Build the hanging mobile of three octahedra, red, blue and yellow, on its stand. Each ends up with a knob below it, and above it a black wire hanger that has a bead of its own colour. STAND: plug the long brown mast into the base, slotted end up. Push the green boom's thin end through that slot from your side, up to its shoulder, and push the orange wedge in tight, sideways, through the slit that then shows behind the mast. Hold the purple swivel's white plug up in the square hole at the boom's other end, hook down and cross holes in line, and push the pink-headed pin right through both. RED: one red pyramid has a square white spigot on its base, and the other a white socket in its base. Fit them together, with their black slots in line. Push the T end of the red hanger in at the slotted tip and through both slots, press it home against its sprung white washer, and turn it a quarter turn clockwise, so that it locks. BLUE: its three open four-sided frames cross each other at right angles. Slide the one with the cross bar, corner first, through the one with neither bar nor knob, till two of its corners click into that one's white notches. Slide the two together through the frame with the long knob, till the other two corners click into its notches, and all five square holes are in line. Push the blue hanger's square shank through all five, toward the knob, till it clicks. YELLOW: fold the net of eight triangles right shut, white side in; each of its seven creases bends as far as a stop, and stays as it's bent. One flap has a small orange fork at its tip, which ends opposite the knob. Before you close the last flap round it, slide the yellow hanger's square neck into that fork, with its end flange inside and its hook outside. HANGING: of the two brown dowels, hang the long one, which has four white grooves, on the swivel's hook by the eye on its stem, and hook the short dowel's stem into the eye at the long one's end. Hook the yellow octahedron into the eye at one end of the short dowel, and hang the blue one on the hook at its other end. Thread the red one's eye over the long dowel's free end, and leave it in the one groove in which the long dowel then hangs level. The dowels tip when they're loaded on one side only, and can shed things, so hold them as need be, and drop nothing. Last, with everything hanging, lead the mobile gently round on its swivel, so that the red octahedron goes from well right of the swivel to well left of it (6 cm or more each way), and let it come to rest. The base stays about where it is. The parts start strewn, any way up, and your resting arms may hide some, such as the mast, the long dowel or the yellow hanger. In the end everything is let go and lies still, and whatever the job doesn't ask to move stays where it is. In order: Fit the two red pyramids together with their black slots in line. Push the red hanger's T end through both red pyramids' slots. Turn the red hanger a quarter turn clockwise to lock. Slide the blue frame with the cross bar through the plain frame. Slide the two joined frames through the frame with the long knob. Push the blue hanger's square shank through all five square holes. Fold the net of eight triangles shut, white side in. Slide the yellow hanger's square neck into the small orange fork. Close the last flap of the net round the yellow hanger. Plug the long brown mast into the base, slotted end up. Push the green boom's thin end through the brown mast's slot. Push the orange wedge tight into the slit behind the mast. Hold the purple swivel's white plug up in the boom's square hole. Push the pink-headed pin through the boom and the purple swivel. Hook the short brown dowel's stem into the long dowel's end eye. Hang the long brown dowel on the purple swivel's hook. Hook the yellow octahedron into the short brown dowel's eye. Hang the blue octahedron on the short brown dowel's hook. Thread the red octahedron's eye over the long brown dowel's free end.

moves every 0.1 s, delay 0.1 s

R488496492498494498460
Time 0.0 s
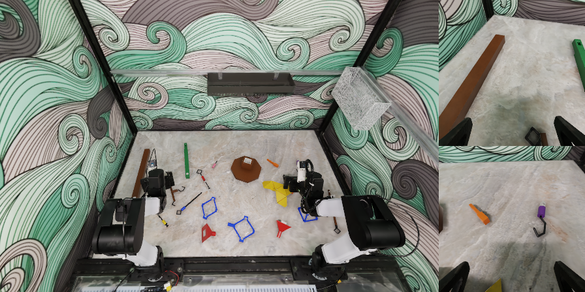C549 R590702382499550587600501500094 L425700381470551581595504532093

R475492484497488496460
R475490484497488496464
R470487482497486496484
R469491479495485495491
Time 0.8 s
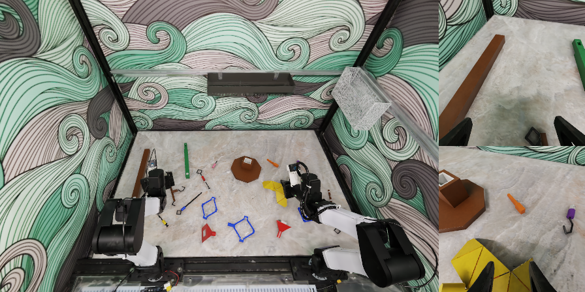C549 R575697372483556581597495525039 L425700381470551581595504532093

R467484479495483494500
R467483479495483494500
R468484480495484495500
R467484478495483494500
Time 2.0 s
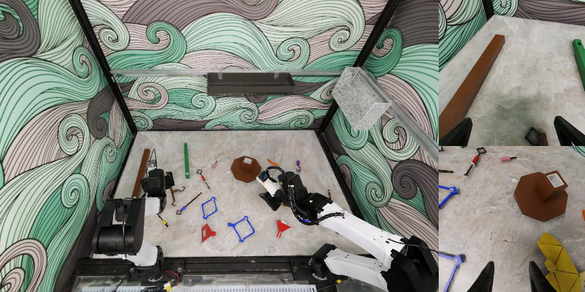C549 R544687351457572555570487571039 L425700381470551581595504532093

R468504477495484494500
R467504478496484495500
R468503479496484496500
R467504479496484496500
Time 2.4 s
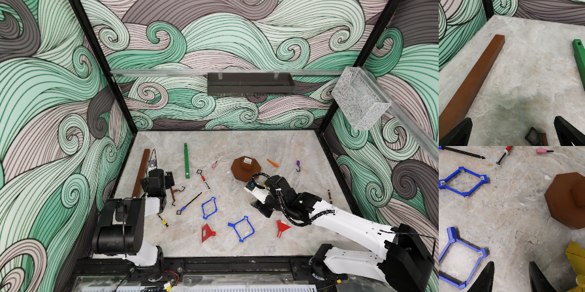C549 R534691343454578542555488583039 L425700381470551581595504532093

R465503478496483496500
R466502479497484497500
R466503478496483497500
R466504477496483496500
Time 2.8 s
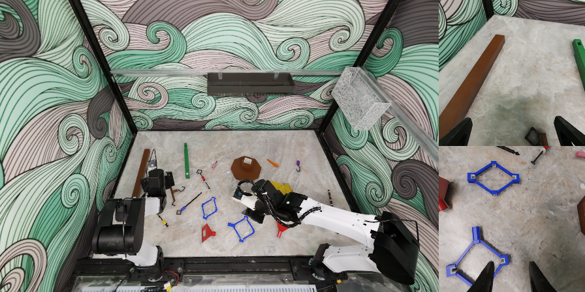C549 R524694336452582531540489591039 L425700381470551581595504532093

R467504478496484496500
R466505476495483496500
R466506475495482496500
R469505477495483496500
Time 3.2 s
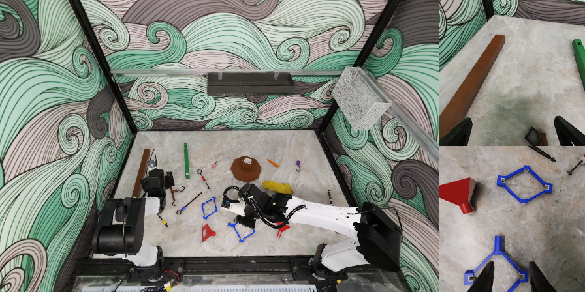C549 R514698330453586519524491597039 L425700381470551581595504532093

R471504477495484496500
R475503479495485496500
R477503480496487497500
R481503481496488497500
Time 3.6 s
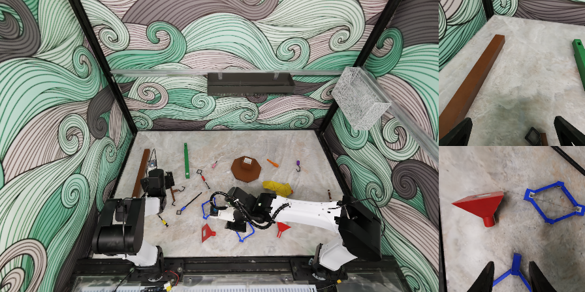C549 R505700324454589509508495599039 L425700381470551581595504532093

R485502484496490497500
R487501487496492497500
R489500488497493498500
R491500488497493498500
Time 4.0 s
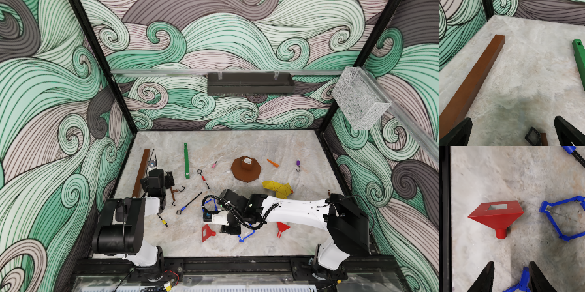C549 R500702321456590503500497600039 L425700381470551581595504532093

R492500488497494498500
R492500489497494498500
R491500489497494498500
R494499491497495498500
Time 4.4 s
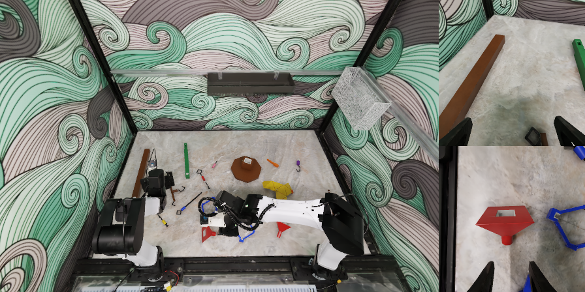C549 R498703319457590500495498600039 L425700381470551581595504532093

R496498493497496499500
R499498494498497499500
R499498494498498499500
R499498495
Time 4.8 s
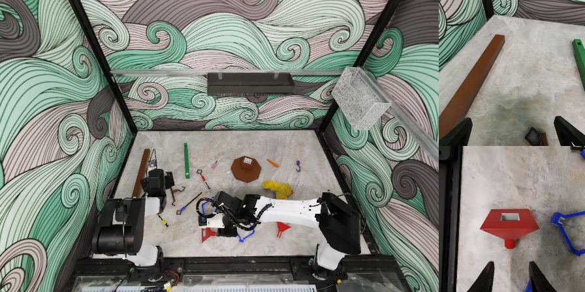C549 R497703319458591499493498600039 L425700381470551581595504532093

R499498495
R499498495
R499499496
R500500497
